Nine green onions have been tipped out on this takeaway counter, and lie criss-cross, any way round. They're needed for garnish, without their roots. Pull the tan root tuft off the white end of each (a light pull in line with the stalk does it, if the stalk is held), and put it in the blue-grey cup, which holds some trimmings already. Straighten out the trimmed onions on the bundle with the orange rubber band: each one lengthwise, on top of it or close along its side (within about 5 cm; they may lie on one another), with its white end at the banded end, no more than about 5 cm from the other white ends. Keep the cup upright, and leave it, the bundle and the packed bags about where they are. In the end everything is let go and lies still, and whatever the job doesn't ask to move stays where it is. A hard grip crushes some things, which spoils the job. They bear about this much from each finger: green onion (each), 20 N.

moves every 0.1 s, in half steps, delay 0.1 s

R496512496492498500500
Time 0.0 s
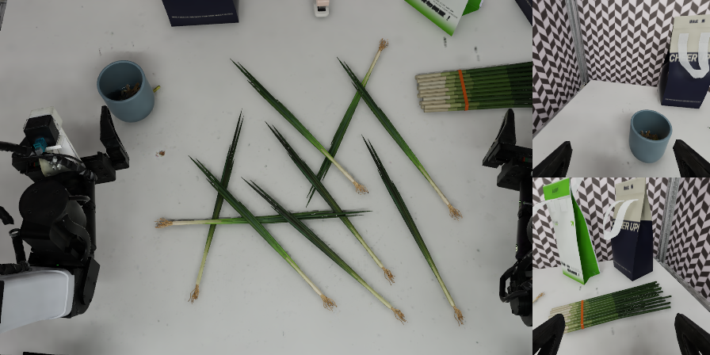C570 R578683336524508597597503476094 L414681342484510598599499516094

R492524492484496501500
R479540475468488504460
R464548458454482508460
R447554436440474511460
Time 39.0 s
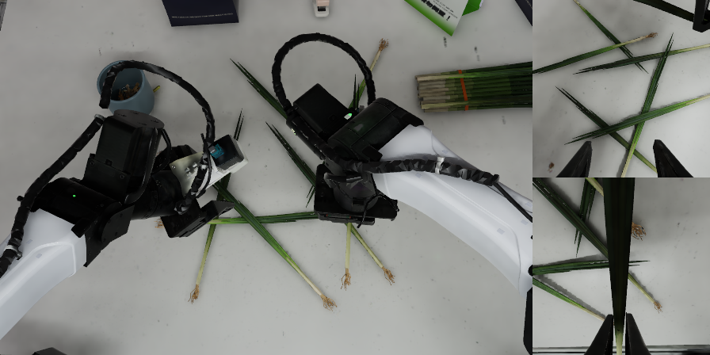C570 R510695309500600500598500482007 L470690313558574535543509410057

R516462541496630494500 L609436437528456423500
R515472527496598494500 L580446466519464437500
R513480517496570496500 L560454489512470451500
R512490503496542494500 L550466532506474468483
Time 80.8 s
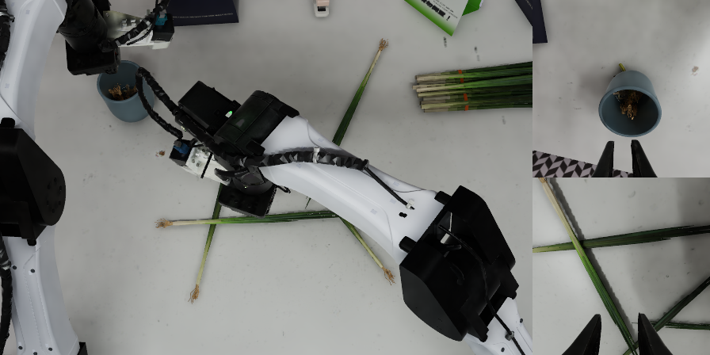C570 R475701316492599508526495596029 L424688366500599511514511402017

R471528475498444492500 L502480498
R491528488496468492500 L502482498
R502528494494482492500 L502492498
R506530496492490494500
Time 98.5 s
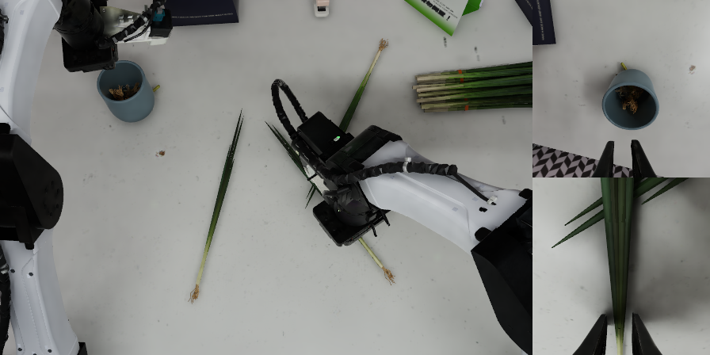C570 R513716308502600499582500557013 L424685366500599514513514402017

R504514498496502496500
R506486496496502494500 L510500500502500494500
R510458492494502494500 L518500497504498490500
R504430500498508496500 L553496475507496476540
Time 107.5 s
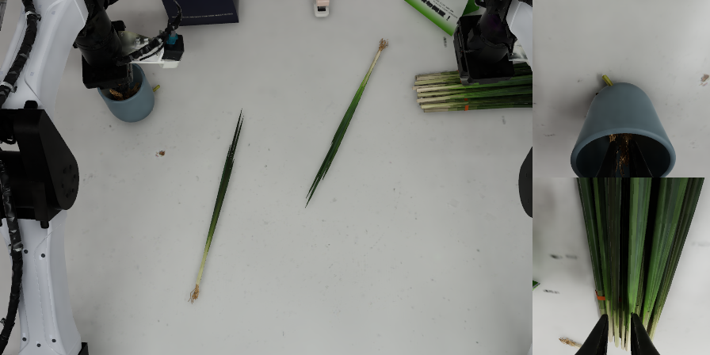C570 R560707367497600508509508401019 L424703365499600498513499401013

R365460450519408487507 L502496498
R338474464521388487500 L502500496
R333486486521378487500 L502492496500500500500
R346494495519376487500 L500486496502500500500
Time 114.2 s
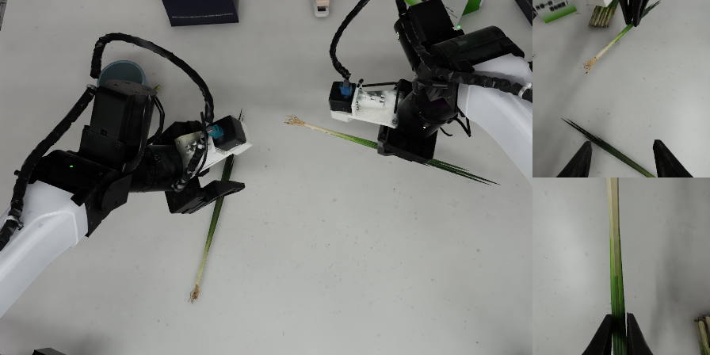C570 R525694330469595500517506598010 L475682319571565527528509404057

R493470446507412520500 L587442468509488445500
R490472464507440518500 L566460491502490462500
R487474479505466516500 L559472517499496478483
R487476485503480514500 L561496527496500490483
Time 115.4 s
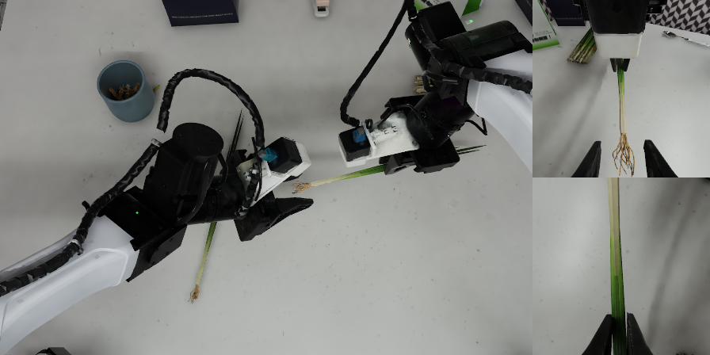C570 R524690323464592487469502595010 L495683313583551525530498405040

L508476506508500492500
L506482504506500494500
L504486500
L502492498
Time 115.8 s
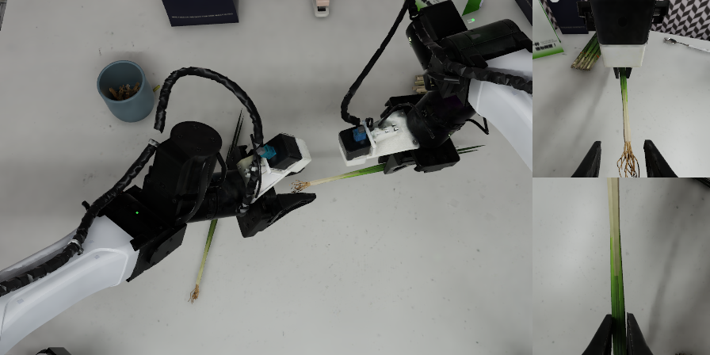C570 R524689323462592487469501595010 L496681314584547527531499405040

L500494498
L500496498
L500496498
L500496498
L500496498
hold
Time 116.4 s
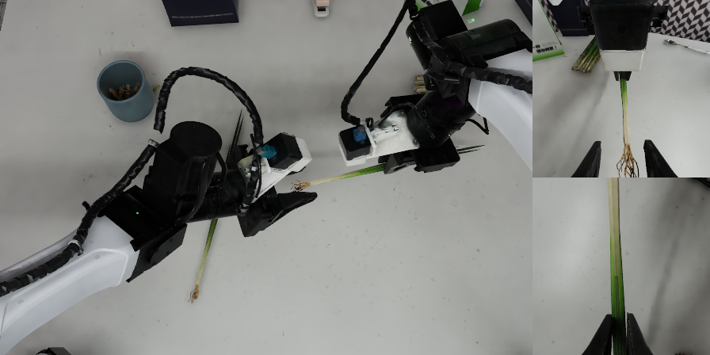C570 R524689323462592487469501595010 L497680314584546527531500405040

hold
hold
hold
hold
L500502496500502500470
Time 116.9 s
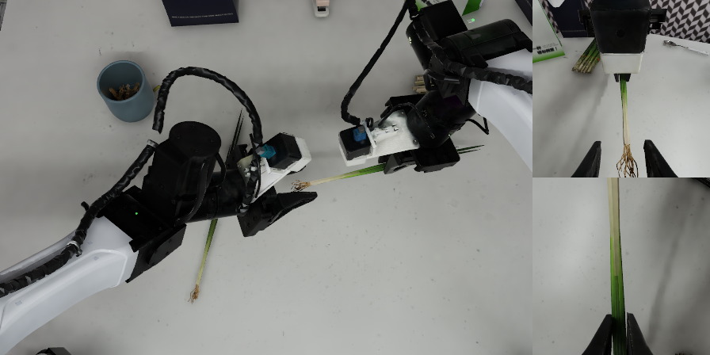C570 R524689323462592487469501595010 L497680314585546527531500405040

L502502492500502500470
L502502492500502500484
L500504494
L498506494
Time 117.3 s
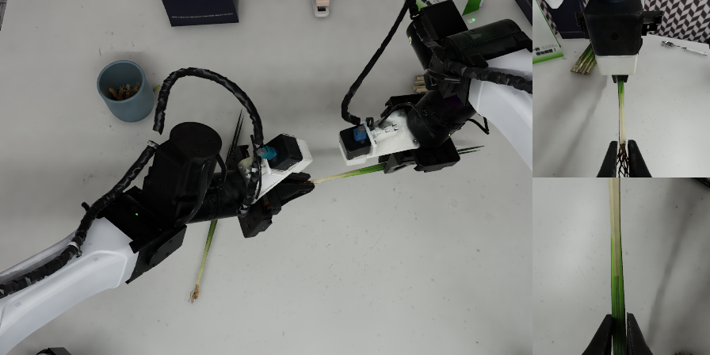C570 R524689323462592487469501595009 L497679313585545527530500405011

L496506494498502502500
R510504502 L479504487
R518508505 L465500482496502502500
R529510511502500498500 L457502480494502504500
R539514518502502494500 L455510480492504506500
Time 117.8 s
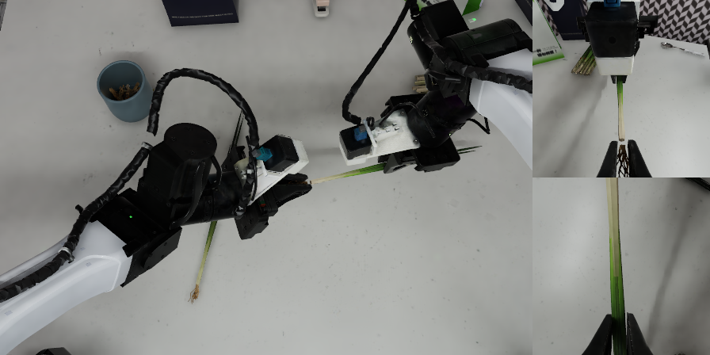C570 R525689323462591487470501595009 L495677312585544527530500405011

R556522539506504490500 L442536495483506523500
R569526559507504484500 L424558504474508537500
R598536591509510480500 L394554539475508553500
R617544611509512474500 L373548562477512565500
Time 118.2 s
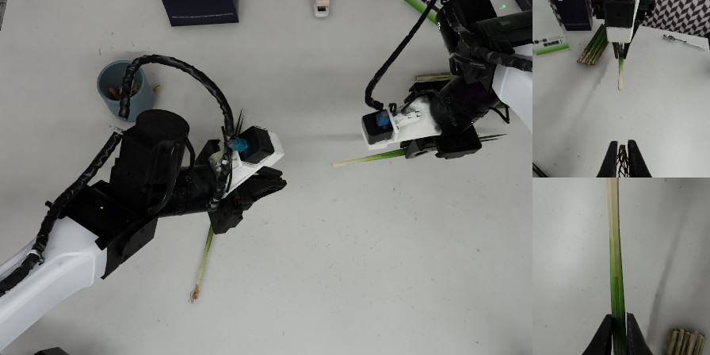C570 R534690330465593493475498597009 L486676315581552526531499405011

R630550614507514472500 L353554575478516575500
R633550612507514470500 L343562570476520579500
R629548604503514470500 L337566564476520583500
R625546598501514472500 L333564562476520585500
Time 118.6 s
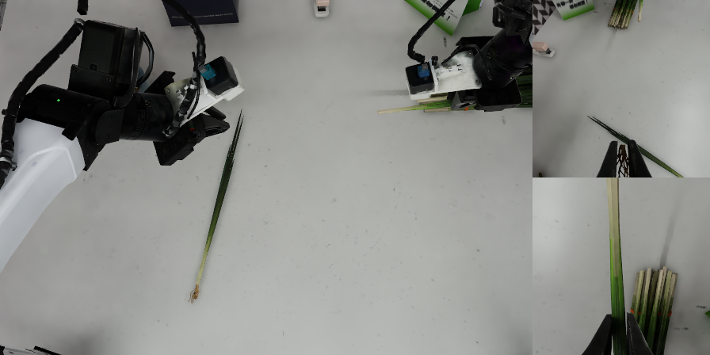C570 R554694351476597505486492599009 L466675336562575525531507405011

R600550583501512476500 L333560562474518585500
R579554564499508482500 L331556564474516585500
R543560530495504488500 L337554562474512581500
R521562513496500492500 L345552557474510577500
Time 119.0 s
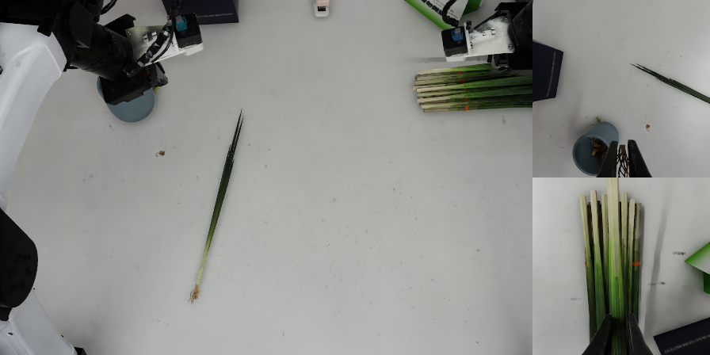C570 R571699368487598512494487599009 L444678356531592523523516404011

R506558496492498496500 L378546538477508559500
R502552494492496496500 L407544520478508545500
R500538498496496498500 L442542493477506529500
R500536496494496498500 L463538484479504517500
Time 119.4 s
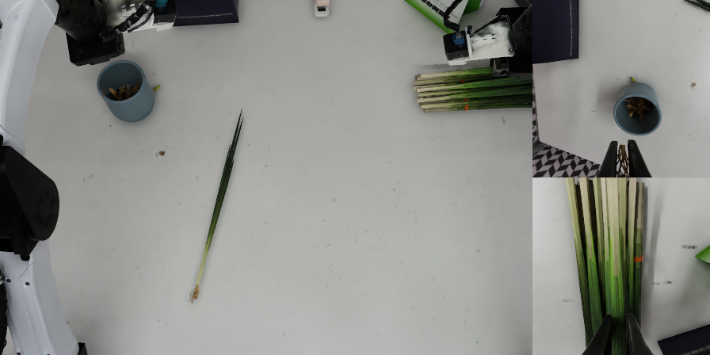C570 R572703368489599511494488599009 L428679368506597523516522404011

R500532494494496498500 L477538477480502511500
R500526496 L481538479480502507500
R500526496 L483538481482502507500
R500526496 L483538483482500505500
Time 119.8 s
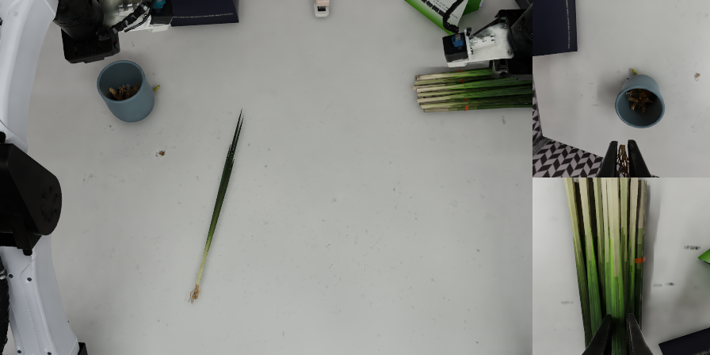C570 R572704368489599511494489599009 L427679368503598522514521403011

R500526496 L483540483482500505500
R500524496 L485536485484500505500
R498518498 L491522488490500502500
R498508498 L498508492
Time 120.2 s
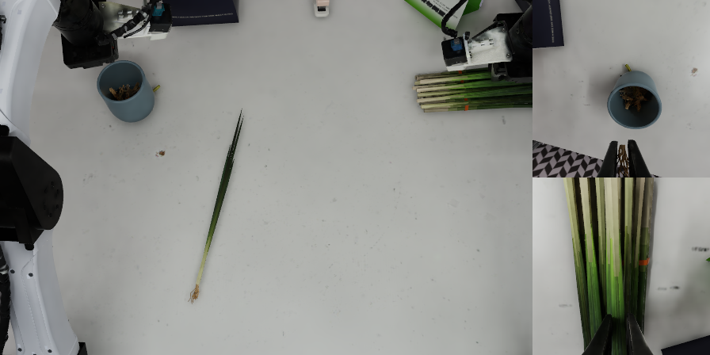C570 R573707367490599509493490599009 L425684367501599516514515402011

L500502494
L500500496
hold
hold
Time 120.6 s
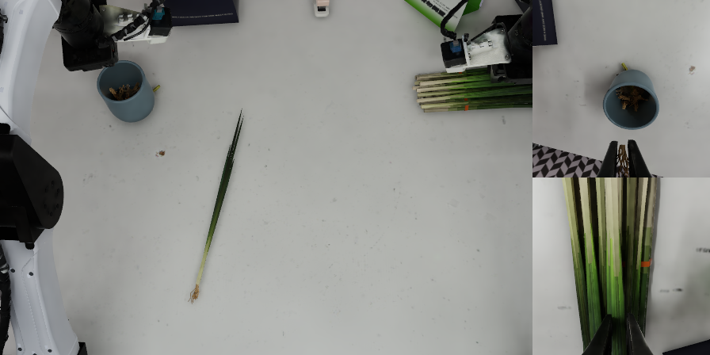C570 R573708367490599508493491599009 L425684366500599514514514402011

hold
R498500498500500500510 L500504500498500500500
R498500498500500500510 L500510500
R500498500500502500506 L500538500490500500500
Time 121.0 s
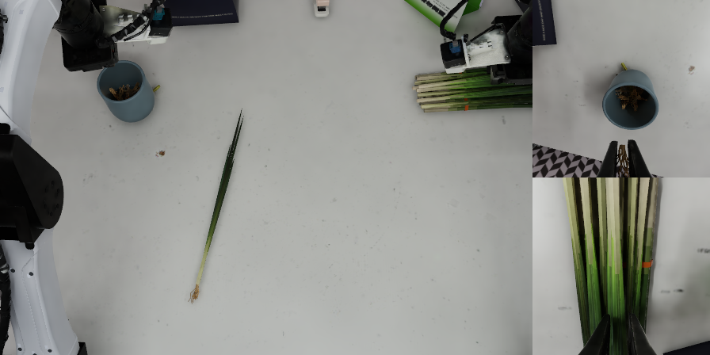C570 R573708367490599508492491599016 L425685366500599514514514402011

R500492504 L500568500484500501500
R502474506506502500500 L500592500478500501500
R502458506510502500500 L500606498474500501500
R496444504514504499500 L500582502480500501500
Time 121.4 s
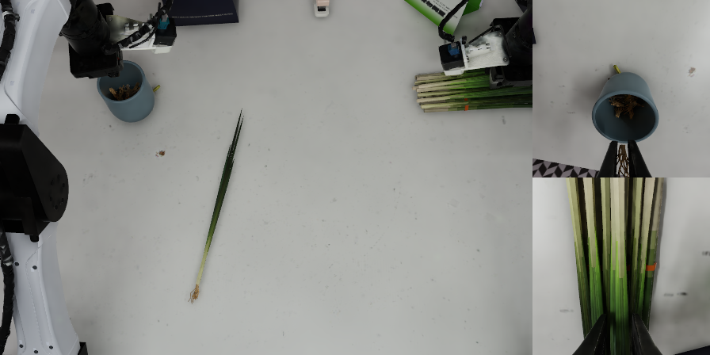C570 R572709367490599507492492599019 L424693365500600506514506401011

R492428504518508497500 L502554502488500501500
R459430488518524495511 L500520506498500500507
R431440475516538495511 L500500508502500500507
R387458449508558496506 L502498508
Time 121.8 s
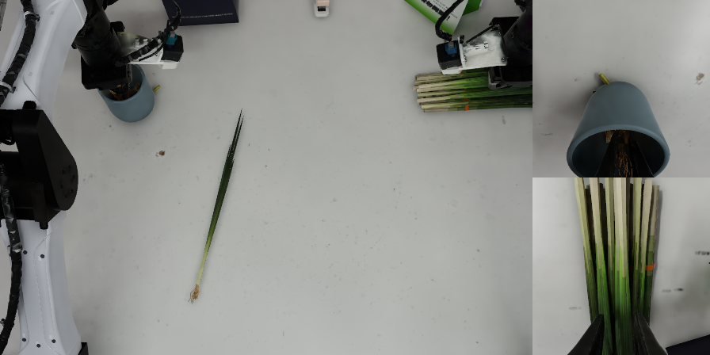C570 R569705364492599509496490599026 L424702364499600497514498401016

R363468438504574498500 L500496508
R354476429502586500500 L500490508
R356478425502596500500 L502484508506500500500
R360476427502602502500 L502458506512500499500
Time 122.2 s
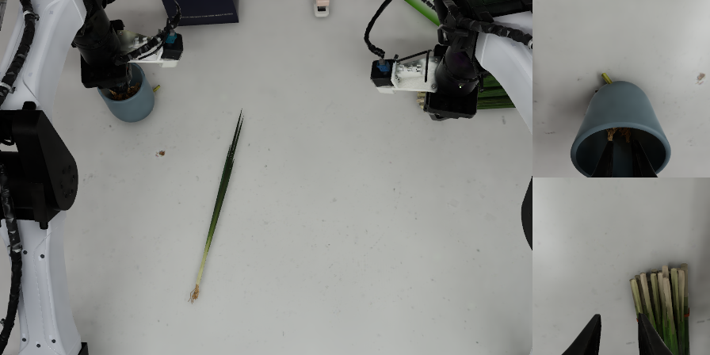C570 R545705350498600506522495597029 L424702365499600499514499401018

R360476427502604502500 L500434502516500499500
R358478425502606504500 L500406502524500499500
R360478417500606506500 L500380504530500499500
R360482413498606506500 L502396504526500499500
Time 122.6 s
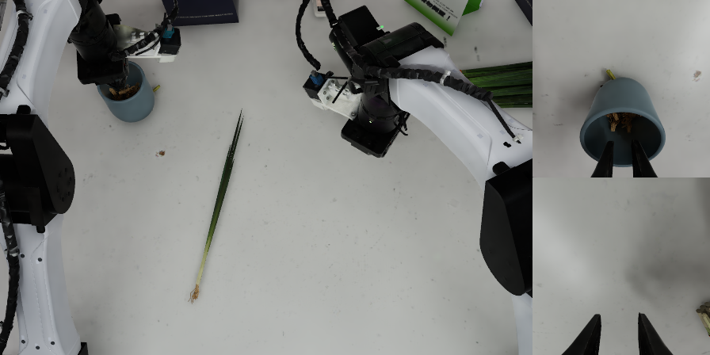C570 R518705337501600504559496581029 L424696365500600503514503401018

R362484414496606508500 L502426504520500499500
R358486421496606508500 L502460502512500499500
R352496423496606510500 L502474502508500500500
R354506417492606508500 L502476502506500500500
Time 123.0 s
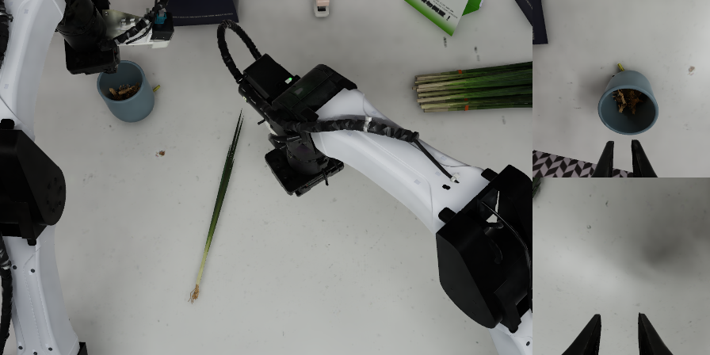C570 R497703324500600504584498554029 L424687365500599511514511402018

R356508413492606508500 L502474502508500500500
R368502422494598508500 L502474502508500500500
R383500433496592508500 L502474502508500500500
R420498458496574506500 L502476502506500500500
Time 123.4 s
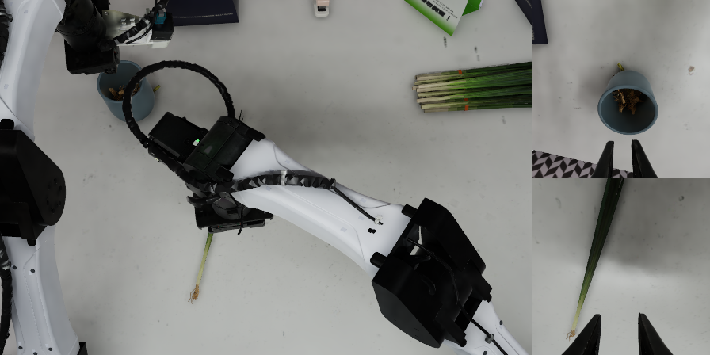C570 R468705308496600503600504509029 L424687365500599511514511402018

R451498478498556504500 L502482502
R484498495498538500500 L502490502
R500498504500526498500 L500494502
R504498508500516498500 L500494502
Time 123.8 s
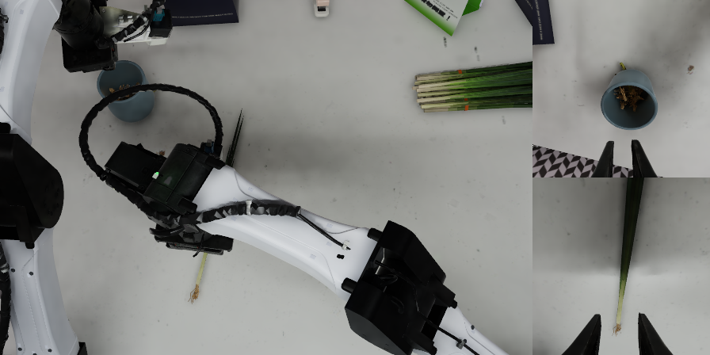C570 R458705302494600503599506486029 L424685365500599513514513402018

R506498510500510498500
R505498512502508500500
R502500510502506500500
R502500508
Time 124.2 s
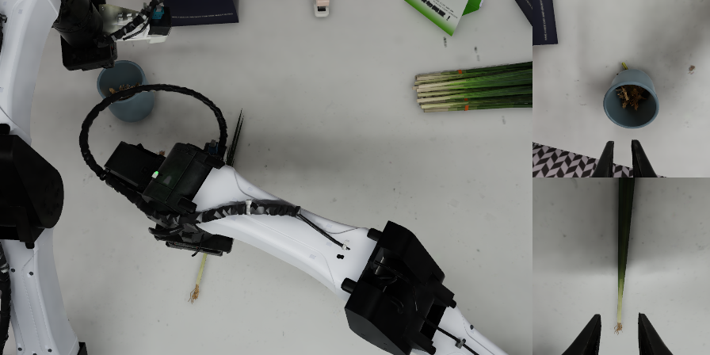C570 R458705302495600503598506482029 L424684366500599514514514402018

R502500508
R502500508
R500500508
R500500504
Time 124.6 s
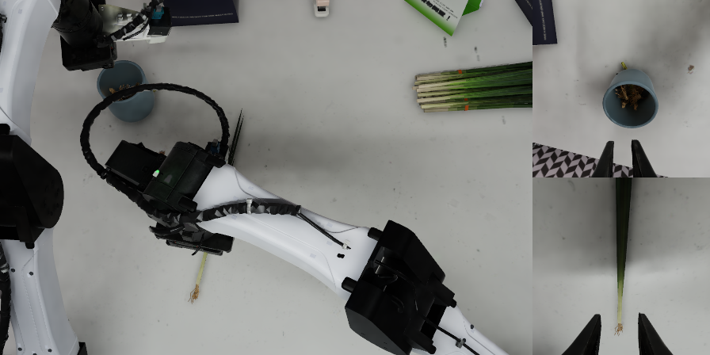C570 R458705302495600503598506480029 L424684366500599514514514402018

hold
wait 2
R500506502500500498500
R500514502
R502538506496504494500
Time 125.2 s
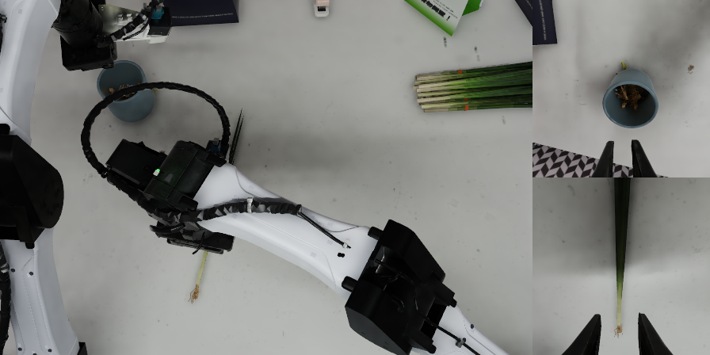C570 R459705303495600504598505480029 L424684366500599514514514402018

R504560510494508490500
R503564512494508490500
R502556510494506490500
R502534504496504494500
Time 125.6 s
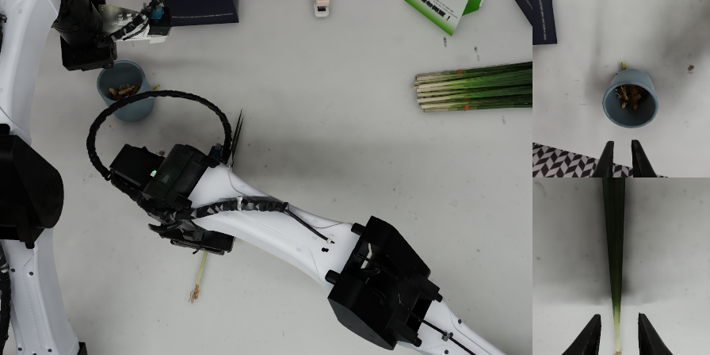C570 R459714304500600501597500478029 L424684366500599514514514402018

R502516500
R506514498496502496500
R506518498496500496500
R506518496496500496478
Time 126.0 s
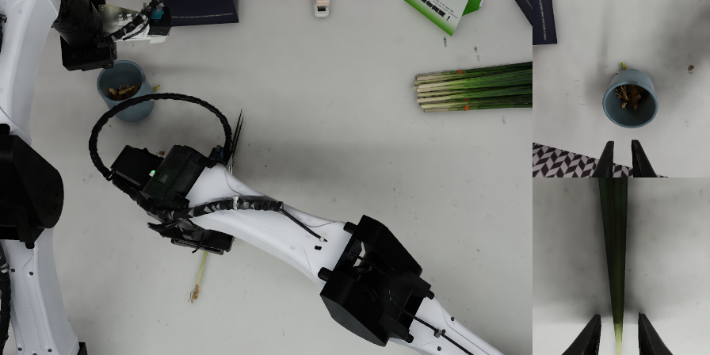C570 R458716305501600501597499477029 L424684366500599514514514402018

R506518496496500494478
R506516496496500494490
R508516496496500496500
R506488496500500500500
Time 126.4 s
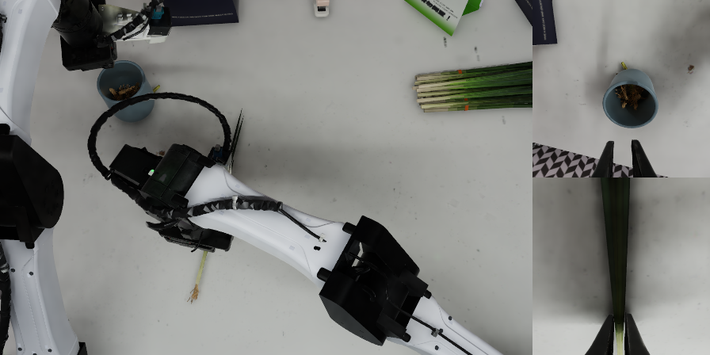C570 R458716305501600500597499477006 L424684366500599514514514402018

R506460496502500504500
R508432502504500510500 L504502502502500498500
R508404508509500516500 L510502502504500496500
R539396522509500518500 L539500484505498482540
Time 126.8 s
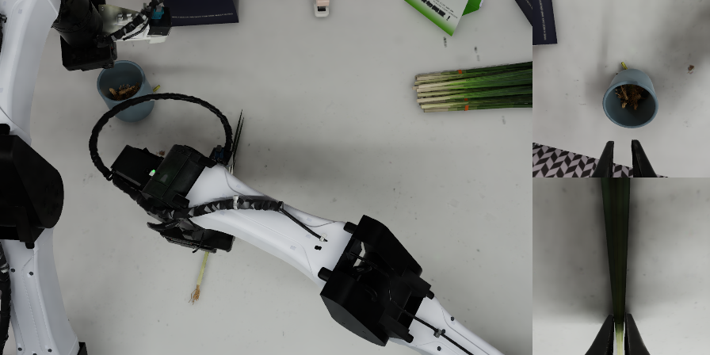C570 R459716305502600500597499476006 L424684366500599514514514402018

R564396537511500520500 L567498469508496468540
R612408547507504514500 L607484439514492451521
R637420554503506512500 L641472425519488437500
R651428553496528510500 L660468414523486429500
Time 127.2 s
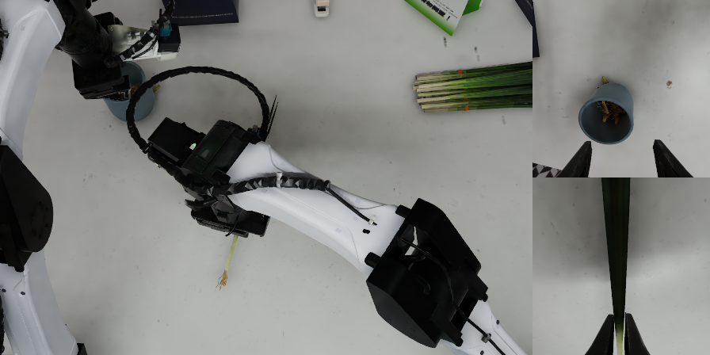C570 R474706309500600501596500472006 L432687356511599512517510402057

R652430549490550510500 L666470416524482425500
R638434543487576513500 L664474418524480423500
R630436536483598515500 L664472422526478421500
R597446519483596515500 L663466424528474419500
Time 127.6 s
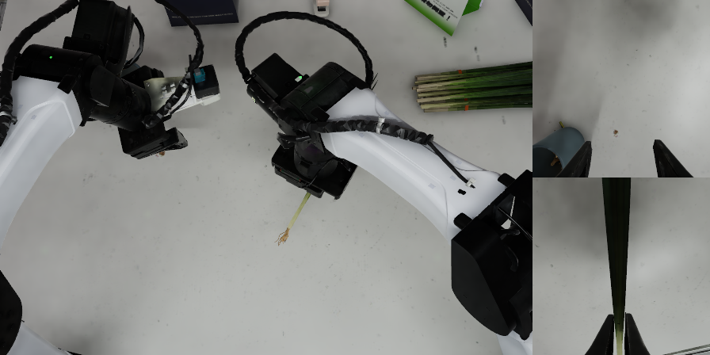C570 R501699321498600497583500444006 L454685336538590520526510404057

R568454507485590513500 L663458426530472418500
R530462491488560511500 L651456429526470423500
R505468480492538510500 L639458433522470425500
R497470478494520508500 L604470457513472441500
